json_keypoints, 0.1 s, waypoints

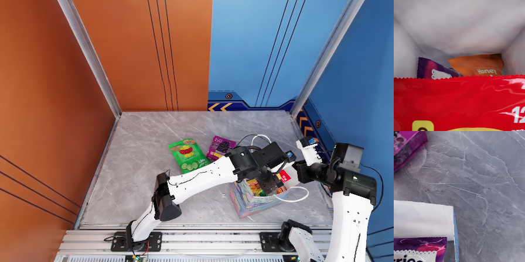R 211 -314 262, 66 19 -73, 28 -96 0, 2. L 173 -215 242, 21 -58 -79, -94 -34 0, 74. Camera -138 51 879, 64 1 -77, 0 -100 -1
{"right": {"points": [131.8, -337.2, 349.1, 207.7, -303.1, 262.0, 214.0, -324.4, 261.9]}, "left": {"points": [147.7, -145.7, 337.1, 128.3, -231.0, 242.3, 217.0, -198.8, 242.2]}}

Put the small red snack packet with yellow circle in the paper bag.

{"right": {"points": [131.8, -338.1, 349.1, 208.2, -304.2, 262.3, 213.8, -323.4, 262.2]}, "left": {"points": [145.5, -150.4, 342.6, 127.0, -238.7, 251.3, 213.6, -209.6, 251.3]}}
